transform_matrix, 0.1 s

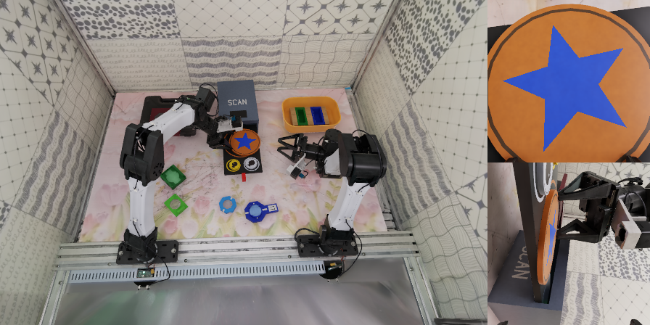R 346 -174 116, 31 95 -6, -10 9 99, 71. L 392 21 96, -4 -62 -78, -100 9 -2, 68. Camera -187 -10 941, 49 -2 -87, -4 -100 0
right matrix: -0.944 -0.097 0.315 0.346 0.306 0.091 0.948 -0.174 -0.120 0.991 -0.056 0.116; gripper: 0.071
left matrix: -0.080 -0.996 -0.040 0.392 -0.776 0.087 -0.625 0.021 0.626 -0.019 -0.780 0.096; gripper: 0.068

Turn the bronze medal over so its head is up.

left matrix: -0.072 -0.996 -0.050 0.389 -0.785 0.087 -0.613 0.007 0.615 -0.004 -0.788 0.091; gripper: 0.069
